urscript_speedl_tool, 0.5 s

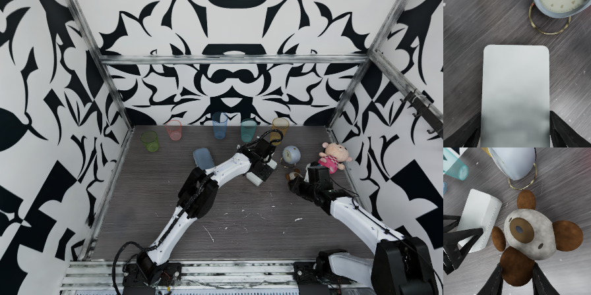R 316 799 435, -17 77 61, 87 41 -27, 31. L 189 840 540, 34 87 35, 72 0 -69, 77. Camera 890, 1 78 62, 100 -1 0

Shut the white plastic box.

speedl(in_tool([0.000, 0.000, 0.000, 0.00, 0.00, 0.00]), a=5) # right
rq_move(182) # right
speedl(in_tool([-0.063, 0.101, -0.030, 0.22, 0.00, -0.38]), a=5) # left
rq_move(65) # left
